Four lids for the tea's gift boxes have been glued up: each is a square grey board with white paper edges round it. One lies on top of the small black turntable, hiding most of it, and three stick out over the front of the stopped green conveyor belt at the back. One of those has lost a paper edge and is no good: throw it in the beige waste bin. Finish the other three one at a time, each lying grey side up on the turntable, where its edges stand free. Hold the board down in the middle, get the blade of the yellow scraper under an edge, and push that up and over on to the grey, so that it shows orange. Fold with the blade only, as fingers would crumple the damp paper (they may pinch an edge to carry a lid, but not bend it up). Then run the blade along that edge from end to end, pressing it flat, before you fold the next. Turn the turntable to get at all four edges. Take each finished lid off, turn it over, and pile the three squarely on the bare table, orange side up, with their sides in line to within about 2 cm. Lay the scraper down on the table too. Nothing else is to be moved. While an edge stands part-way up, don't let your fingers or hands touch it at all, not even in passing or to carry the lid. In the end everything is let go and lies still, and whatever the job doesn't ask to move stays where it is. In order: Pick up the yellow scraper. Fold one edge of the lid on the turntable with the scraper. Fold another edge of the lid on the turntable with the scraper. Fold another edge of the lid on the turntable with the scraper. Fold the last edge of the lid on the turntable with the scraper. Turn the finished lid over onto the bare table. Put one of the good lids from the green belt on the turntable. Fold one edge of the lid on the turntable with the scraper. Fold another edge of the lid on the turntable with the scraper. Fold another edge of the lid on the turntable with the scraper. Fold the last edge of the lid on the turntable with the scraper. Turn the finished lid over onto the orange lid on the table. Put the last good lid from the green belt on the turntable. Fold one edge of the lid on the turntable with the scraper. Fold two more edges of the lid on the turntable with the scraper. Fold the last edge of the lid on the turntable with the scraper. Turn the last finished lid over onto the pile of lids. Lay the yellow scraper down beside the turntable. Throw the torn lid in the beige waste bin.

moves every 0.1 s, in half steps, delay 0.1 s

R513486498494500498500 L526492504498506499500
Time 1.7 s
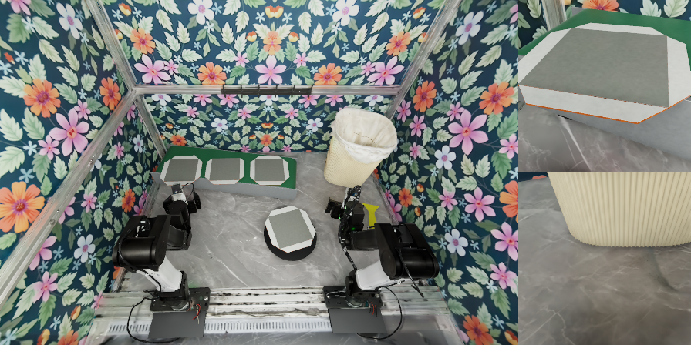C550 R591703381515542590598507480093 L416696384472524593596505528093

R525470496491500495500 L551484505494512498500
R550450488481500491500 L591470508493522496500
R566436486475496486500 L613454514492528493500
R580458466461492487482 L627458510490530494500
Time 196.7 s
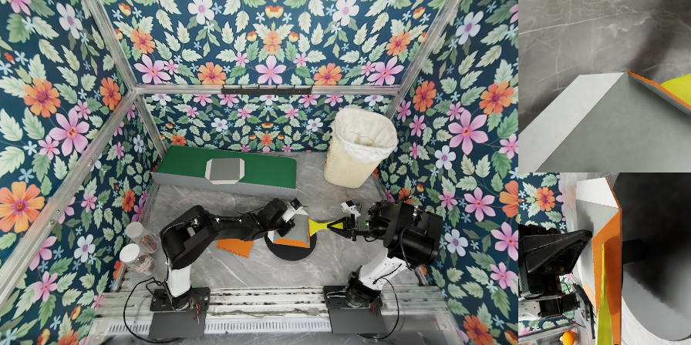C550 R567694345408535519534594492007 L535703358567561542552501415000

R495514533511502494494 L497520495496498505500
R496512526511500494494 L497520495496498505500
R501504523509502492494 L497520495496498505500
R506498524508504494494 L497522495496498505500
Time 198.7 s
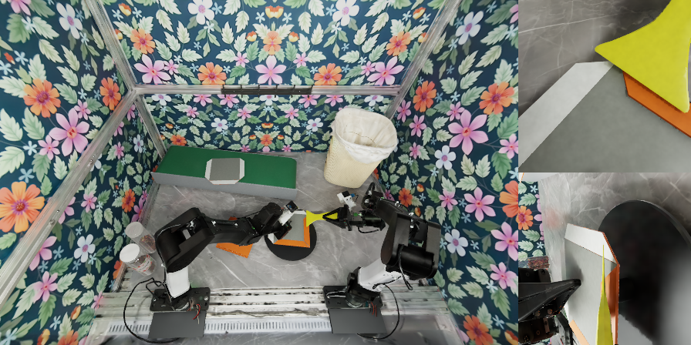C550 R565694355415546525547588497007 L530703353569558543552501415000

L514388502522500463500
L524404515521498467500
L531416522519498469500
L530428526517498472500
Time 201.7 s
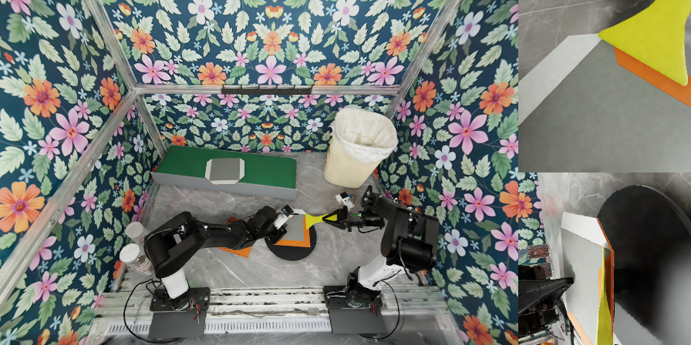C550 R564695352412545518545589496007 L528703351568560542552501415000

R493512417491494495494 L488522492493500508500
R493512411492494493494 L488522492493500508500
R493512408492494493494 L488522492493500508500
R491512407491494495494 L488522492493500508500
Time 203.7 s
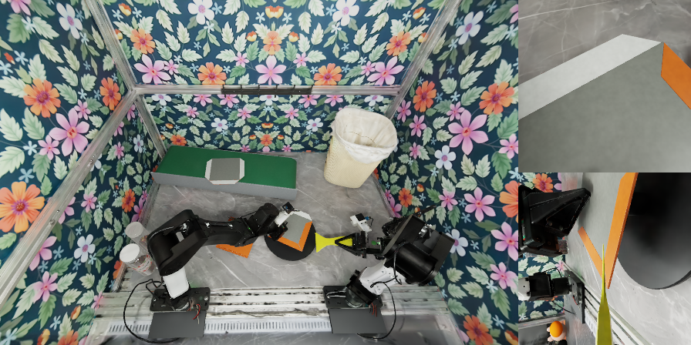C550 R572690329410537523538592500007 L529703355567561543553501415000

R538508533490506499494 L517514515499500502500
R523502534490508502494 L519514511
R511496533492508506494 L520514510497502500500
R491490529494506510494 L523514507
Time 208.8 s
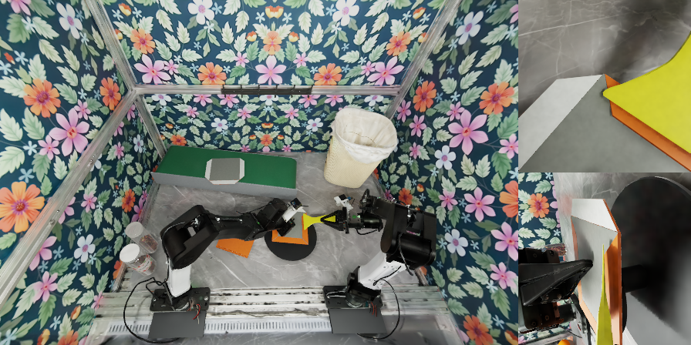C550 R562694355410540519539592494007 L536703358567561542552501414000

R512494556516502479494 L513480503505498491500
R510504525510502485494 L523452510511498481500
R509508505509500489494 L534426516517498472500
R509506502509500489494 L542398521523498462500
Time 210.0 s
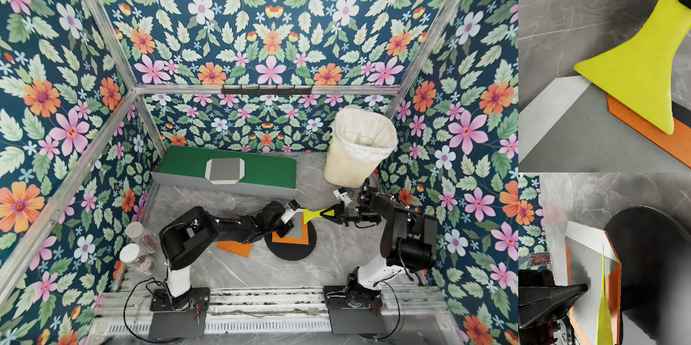C550 R562694358414546521546589498007 L534703356569558543553501415000

R503500503 L502370480524500460500
L514388499522500463500
L522406514519498466500
L530416524519498469500
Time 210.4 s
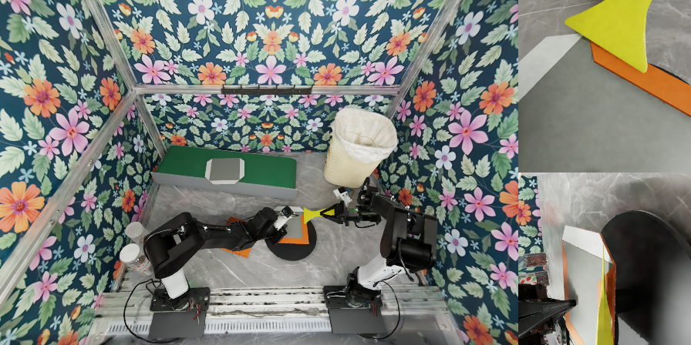C550 R563694359414546522547588499007 L528703350569559543552501415000

L530428526517498472500
L525442520511500478500
L519456514509500484500
L509478505504500493500
L497498500499500502500
L494510498495500506500
L487524494492500509500
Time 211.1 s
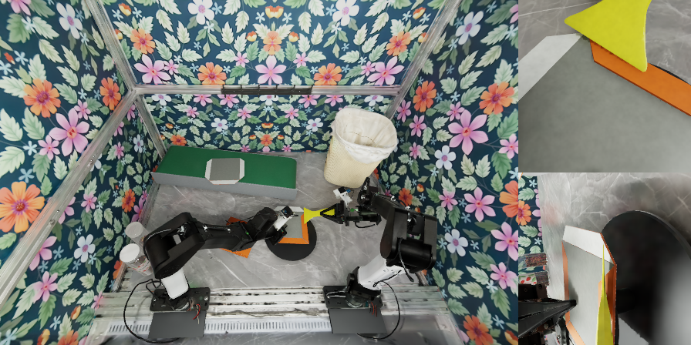C550 R563694359414546522547588500007 L528703350569559543552501415000

L487522494492500509500
L487522494493500508500
L487522494493500508500
L487522494493500508500
L487522494493498508500
L487522494493498508500
L487522494493500508500
L488522492493500508500
L488522492493500508500
L487522494493500508500
L487522494493500508500
L487522494493500508500
L487522494493500508500
R497510497500494500494 L487522494493500508500
R494518495500488500494 L487522494493498508500
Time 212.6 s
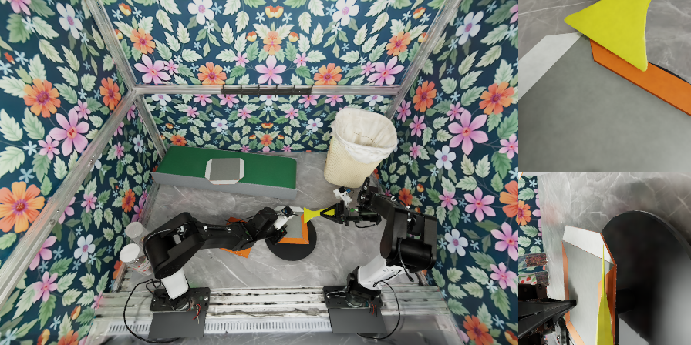C550 R563694359414546522548588500007 L528703350568560542552501415000

R493520481492488501494 L487522494493498508500
R494520468480490501494 L487522494493500508500
R496518454477492499494 L488522492493500508500
R496516444479494497494 L488522492493500508500
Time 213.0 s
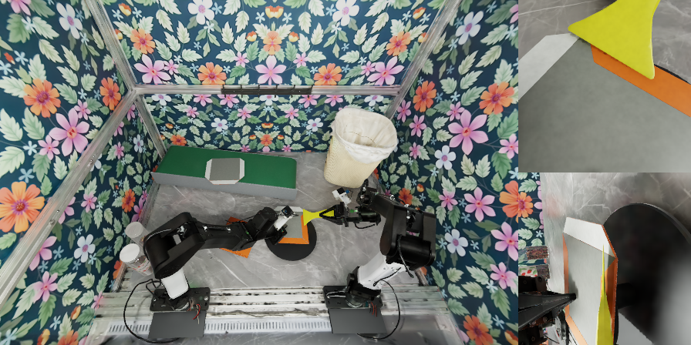C550 R562694356413545517546589500007 L528703350568560542552501415000

R497514434483496498494 L487522494493500508500
R498514424489496498494 L487522494493500508500
R498512421491494495494 L488522492493500508500
R496512419491494495494 L487522494493500508500
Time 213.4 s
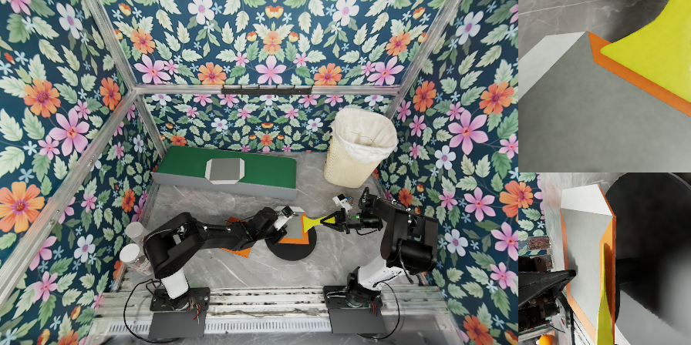C550 R562695347412545516545589498007 L528703350568560542552501415000

R496512419491494495494 L487522494493500508500
R496514417491494495494 L487522494493500508500
R496512414491492495494 L487522494493498508500
R494512413491490495494 L487522494493498508500
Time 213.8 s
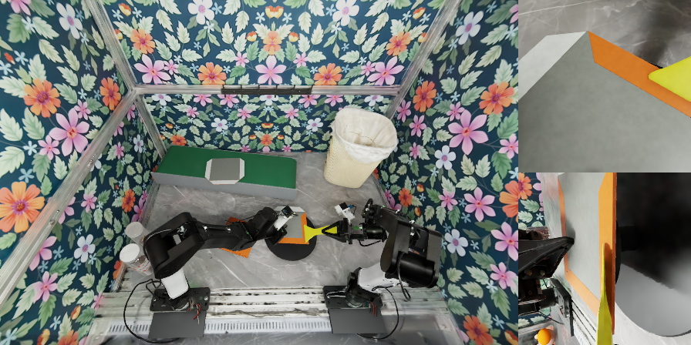C550 R561695337412545517545589498007 L528703350568560542552501415000

R493506411491488498494 L487522494493500508500
R490502409492486501494 L488522492493500508500
R492480424496486510494 L488522492493500508500
R495460439500488518494 L488522492493500508500
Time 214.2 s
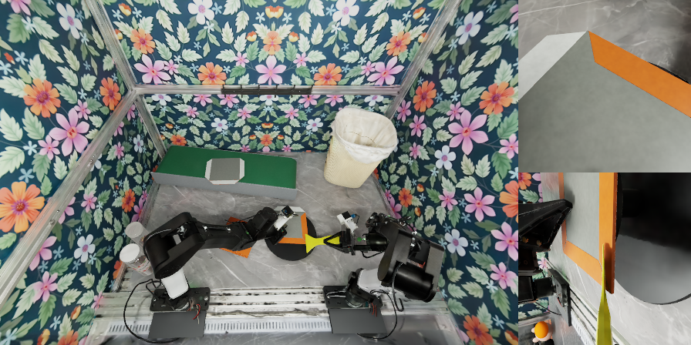C550 R561695327412544517545589500007 L528703350568560542552501415000

R500452463501492523494 L488522492493500508500
R504452477497494524494 L488522492493500508500
R514470491495496514494 L491522498493500508500
R523488501492500506494 L493520502493500508500
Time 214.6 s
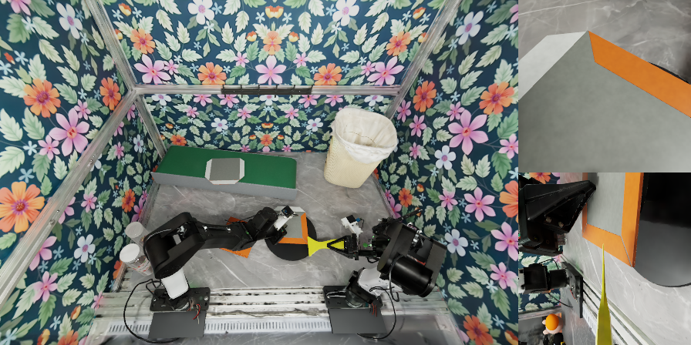C550 R563690325409536519538593503007 L528703350568560542552501415000

R533498508490504502494 L496520510495500506500
R542502510489508501494 L500518516495500506500
R549504517489510501494 L503518521
R551504518489510501494 L508518521497500503500
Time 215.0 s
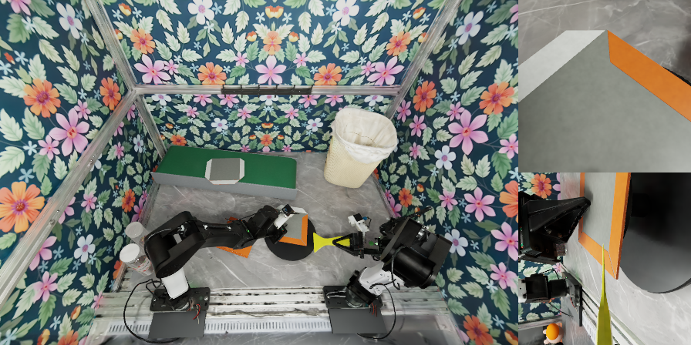C550 R570691329411538526539592500007 L528703353567561542552501415000

R548504521490512502494 L511516518
R546504524490512502494 L512516516
R530498526492512506494 L515514513497500500500
R517494529491510511494 L516514512
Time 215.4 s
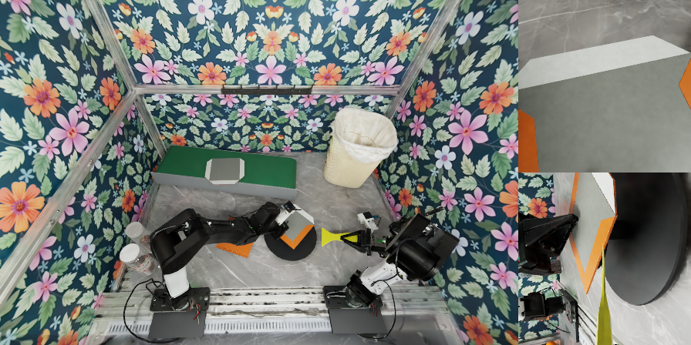C550 R578691333414539532541591497007 L530703356567560543553502415000

R498490530491508513494 L520514510
R486486531491506516494 L522514508
R479486524492500515494 L524514505
R480488517492498512494 L524514503
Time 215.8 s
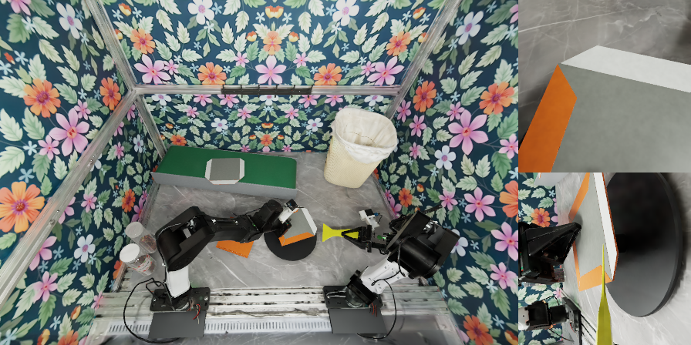C550 R577691337413537533538592496007 L533703358568560543553501415000

R489490512494498510494 L523516501
R495492509493500508494 L519516503
R498494506493502508494 L511516502
R496496505493502508494 L506516502
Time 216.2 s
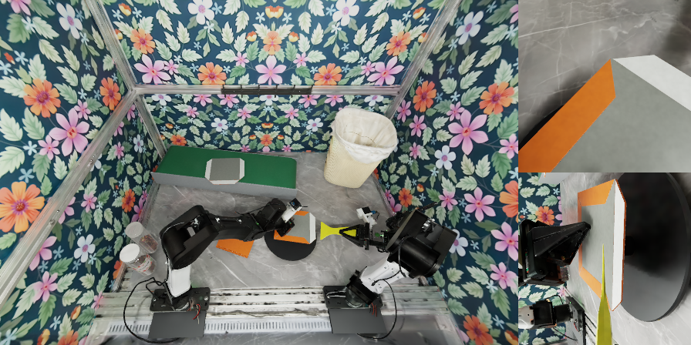C550 R576690338413536533537593497007 L536703358568560542551501414000

R496496505493500508494 L502516501
R495496503493500508494 L502516501
R496496502493500508494 L502516501
R497496500495500506494 L502516501
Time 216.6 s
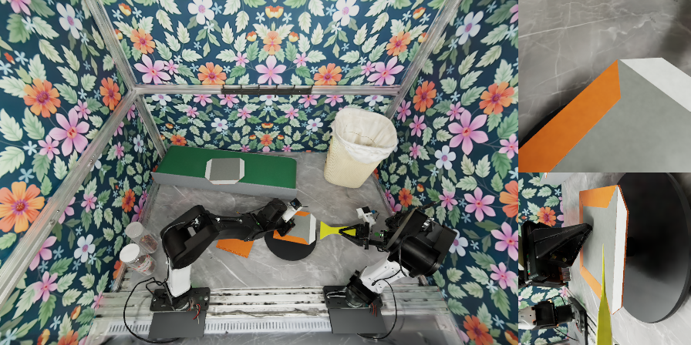C550 R576690338412535532536593496007 L536703358568560542552501414000

R498496499 L502516501
R498494499 L502516501
R497496497 L502516501
R497496497 L502516501
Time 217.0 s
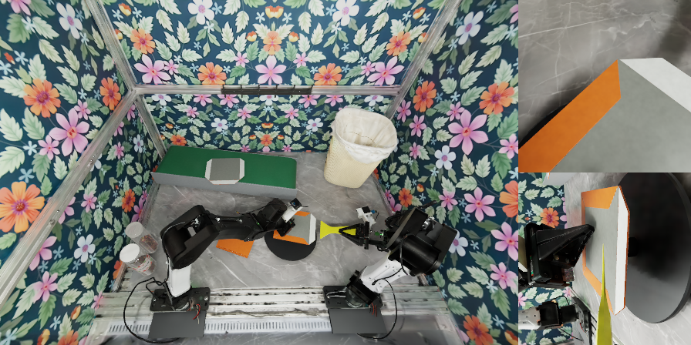C550 R576690338412534532534594494007 L536703358568560542552501414000

L502516501
L502516501
L502516501
L502516501
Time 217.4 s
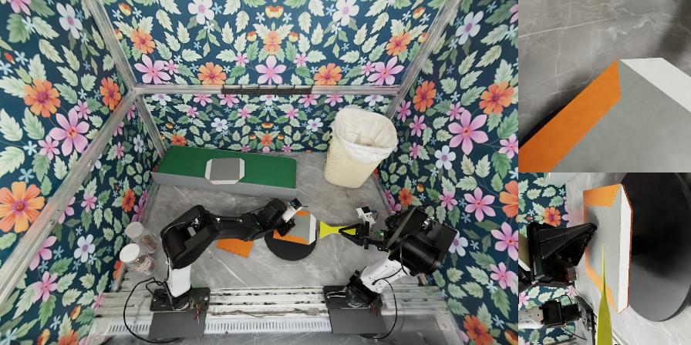C550 R576689338411534532534594494007 L536703358568560542552501414000

R512530508498498485494 L500516500
R521558516494496471494 L500518497496498505500
R523572525493496465494 L498520496496498507500
R523574531496496462494 L497522492495498509500
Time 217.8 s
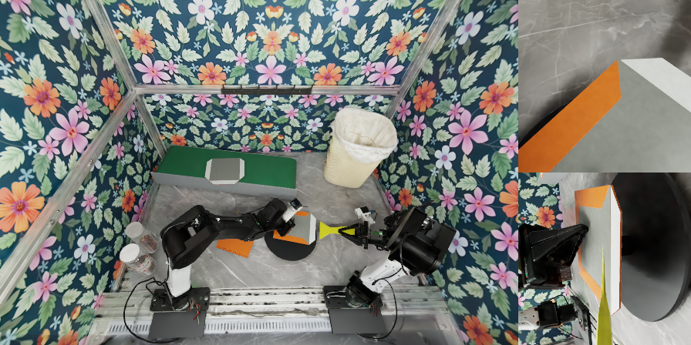C550 R576694339413540529539592491007 L536703358568560542552501414000

R507552535498498475494 L497522495496496507500
R491530537502498486494 L497522495496498507500
R481506528504498498494 L497522495495498506500
R479490518506498505494 L498522493495498506500
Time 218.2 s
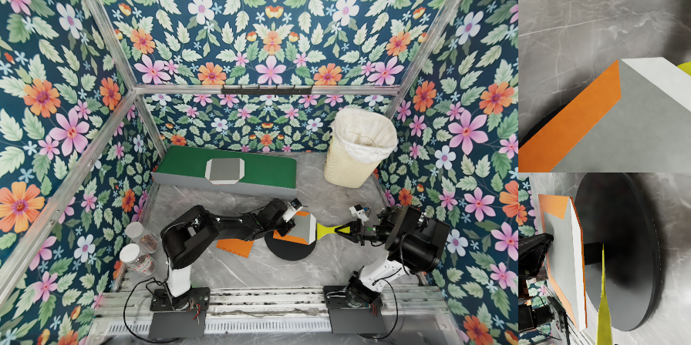C550 R574699343415547524546588490007 L536703358568561542552501414000

R482476508509502511494 L497522495495498506500
R483468501511502515494 L497522495495498506500
R486466501510504516494 L495522493495498506500
R486468504511504515494 L498522493496498505500
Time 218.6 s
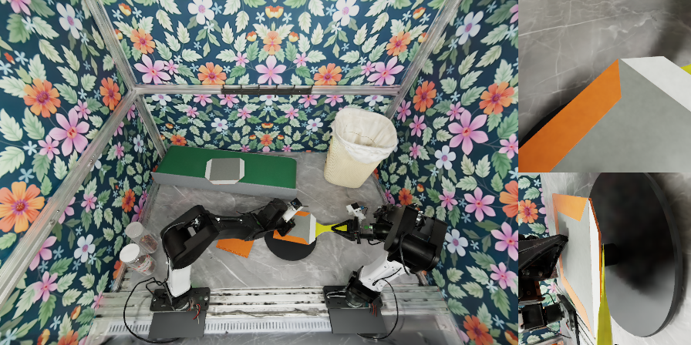C550 R571696344412541525540591491007 L536703358567561542552501414000

R487478515509504511494 L497522495496498505500
R487488524509504508494 L495522493496498505500
R485496532509504505494 L497522495496498505500
R488504540508504499494 L495522493496498505500
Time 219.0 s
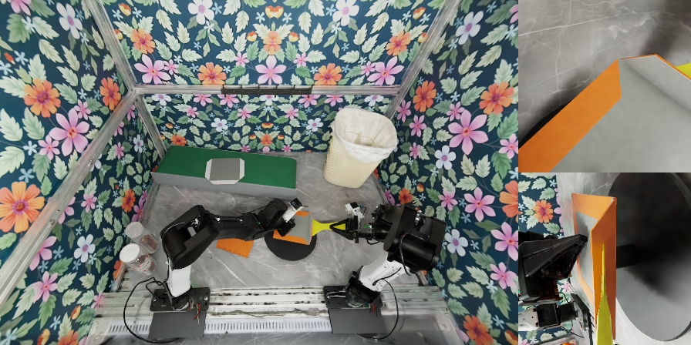C550 R569693345410536525535593491007 L536703358567561542552501414000

R491510543508504497494 L498522493496498505500
R493514542508504494494 L497522495496498505500
R497512534509504492494 L495522493496498505500
R499510526509502492494 L497522495496498505500
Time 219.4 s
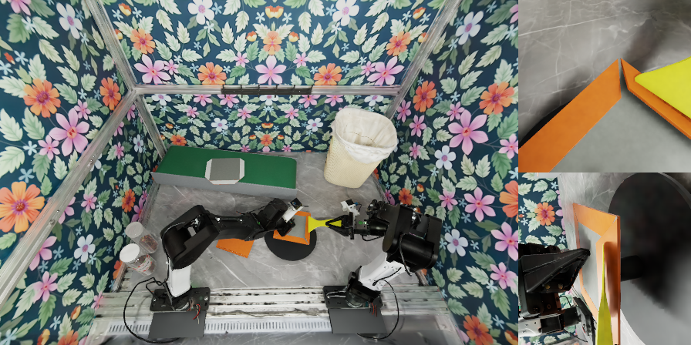C550 R566695349410536524535593490007 L536703358567561542552501414000

R504502522508504494494 L497522492496498505500
R507496522508506494494 L497522495496498505500
R513492546510508485494 L497522495496498505500
R517486568514508475494 L497522495496498505500
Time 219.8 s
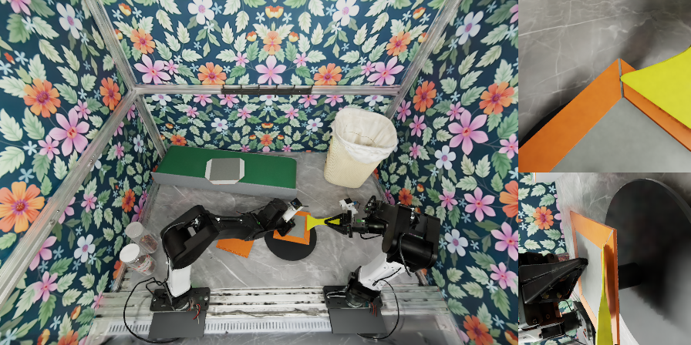C550 R566695351411537525535593487007 L536703358567561542552501414000

R517484568519506472494 L498522493496498505500
R517486560519504472494 L498522493496498505500
R513498527516504479494 L497522495496498505500
R507506504513502485494 L497522495496498505500
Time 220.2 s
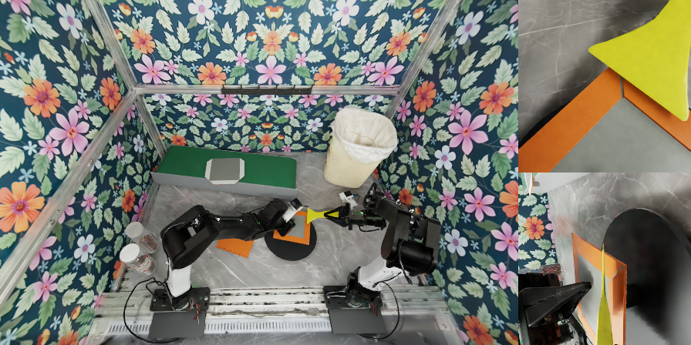C550 R566693357414543527542590490007 L536703358567561542552501414000

R507506501513502488494 L497522495496498505500
R507506501512500489494 L497522492496498505500
R511506509512500489494 L498522493496498505500
R511504512514500491494 L497522495496498505500
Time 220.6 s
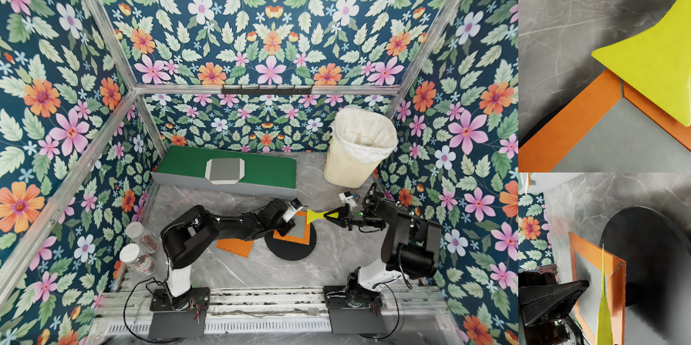C550 R566693356415544527543590490007 L536703358567561542552501414000

R511504512514500491494 L497522495496498505500
R511504512514500491494 L497522492496498505500
R509504511512500489494 L495522493496498505500
R508502507509500492494 L495522493496498505500
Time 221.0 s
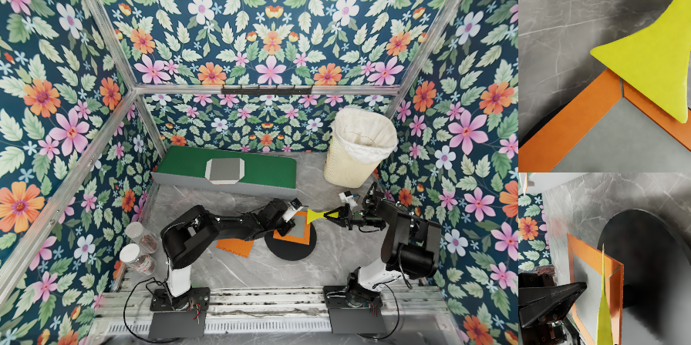C550 R566693357416545528545589492007 L536703358567561542552501414000

R505500504507500495494 L497522495496498505500
L497522495496498505500
L497522495496498505500
L498522493496498505500
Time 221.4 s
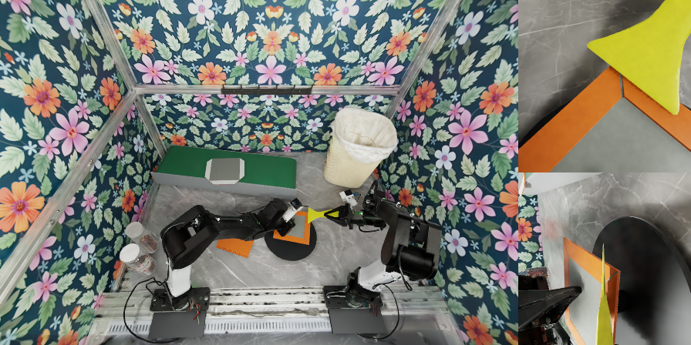C550 R567694357417546530547588496007 L536703358567561542552501414000

L497522495496498505500
L497522495496498505500
R497510492497500500494 L497522495496498505500
R496522483494500500494 L497522495496498505500
R492520464486498504494 L498522493496498505500
R491516450478498504494 L497522492496498505500
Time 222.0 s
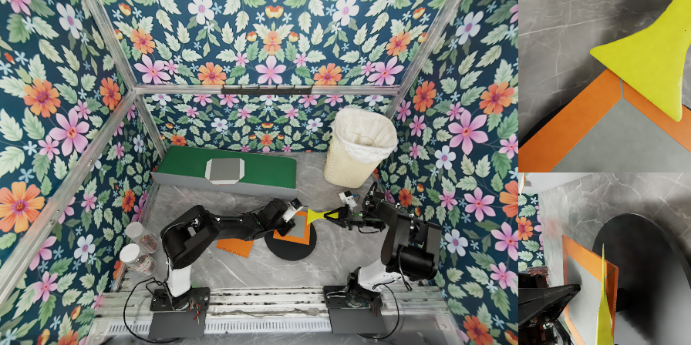C550 R566694356416545529546589495007 L536703358567561542552501414000

R489514434477496501494 L495522493496498505500
R488512423480494498494 L495522493496498505500
R487510417486494498494 L497522495496498505500
R487512414487492497494 L495522493496498505500
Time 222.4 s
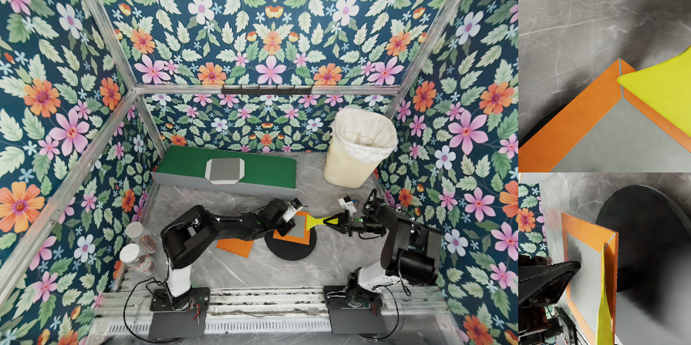C550 R564695349415545526545589492007 L536703358567561542552501414000

R484512412489492498494 L495522493496498505500
R483512410487490497494 L495522493496498505500
R483512408487490497494 L495522493496498505500
R485512407487490497494 L495522493495498506500
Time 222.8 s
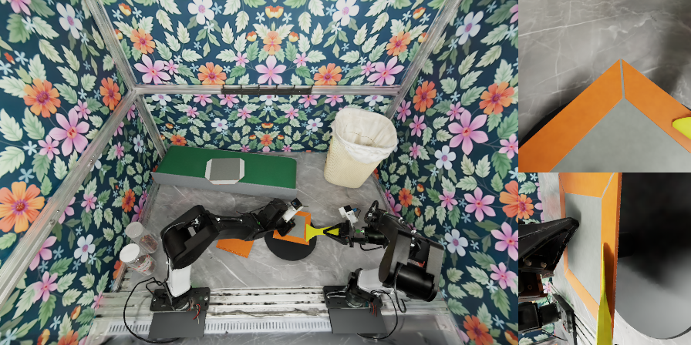C550 R562695337414545525545589494007 L536703358567561542552501414000

R482508405489488498494 L495522493495498506500
R479502402492484501494 L495522493495498506500
R483482416495484509494 L495522493495498506500
R488462431500484516494 L495522493495498506500
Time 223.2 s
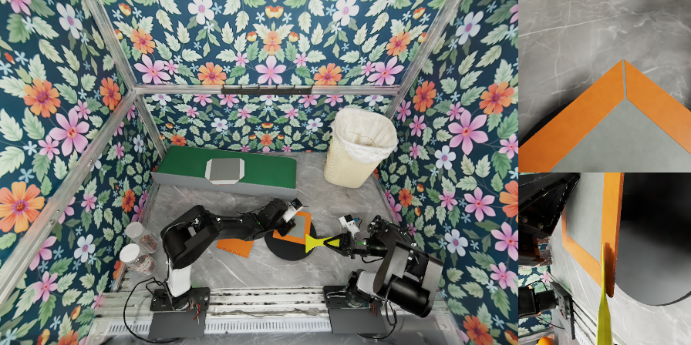C550 R561695327414545524545589496007 L536703358568561542552501414000

R496450456501488520494 L495522493495498506500
R501444474501492523494 L495522493495498506500
R514462491498492514494 L498520496497498503500
R526480501496494507494 L501518498
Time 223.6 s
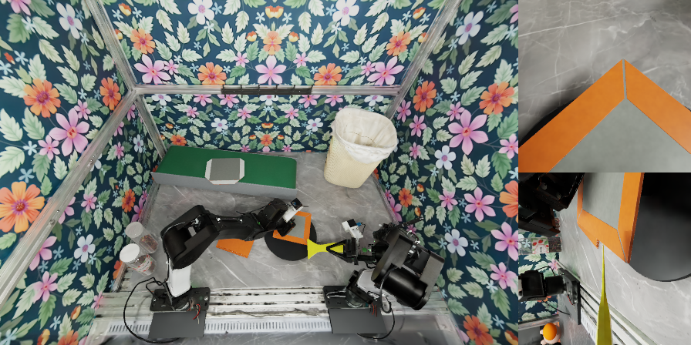C550 R562691322411539523541591500007 L536703358568561542552501414000

R537492506493492505494 L507516498500498500500
R546496508490494505494 L510516501
R553496512489494506494 L519486506505498491500
R556494512489494506494 L525456511511498481500
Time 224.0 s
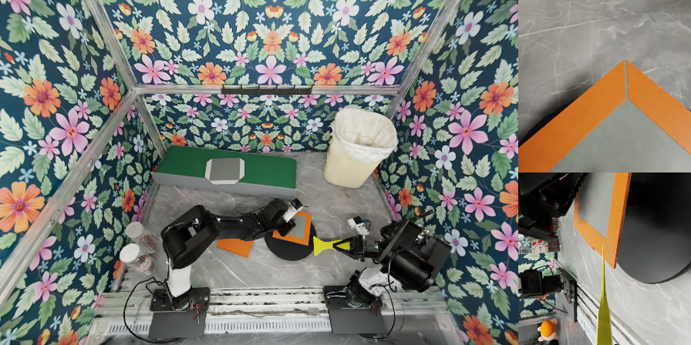C550 R570692326411540522541591502007 L536703358568561542552501414000

R556492512488494508494 L534420516518498470500
R555492513486494509494 L544384523524498460500
R552490514487494512494 L553348528531498450500
R550490512487496512494 L562312533537498439500
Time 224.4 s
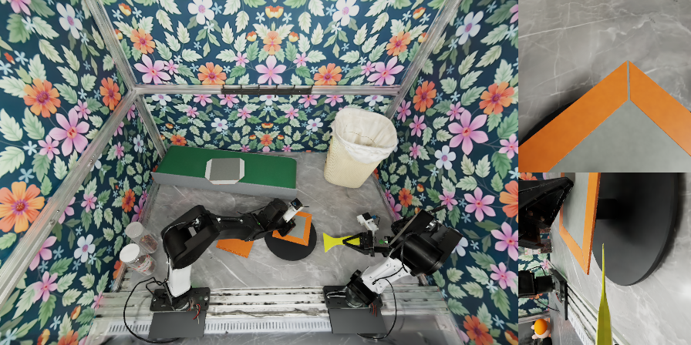C550 R581694330412542521543590502007 L536703358568560542552501414000

R542488510487498512494 L569284539542498431500
R533488508488500514494 L575256542547498422500
R514484499487498515494 L575270526534486418500
R502482494487498515494 L573288508520472414500
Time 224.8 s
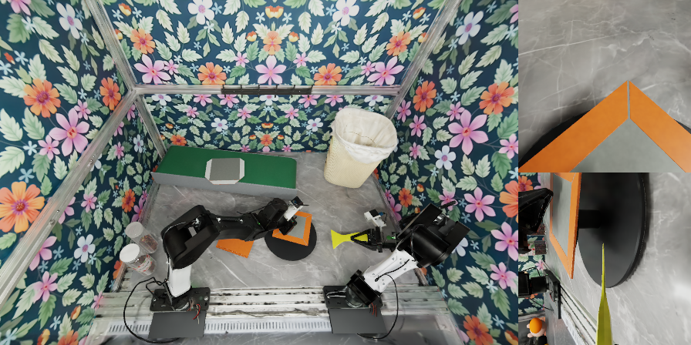C550 R589695334412543521544590503007 L539698360571553545554500416000

R492480491487498515494 L569312478499454404514
R492480491487500515494 L560332462482440393507
R492480491487500515494 L542350452470428383524
R492480491487500515494 L529360451462420374518
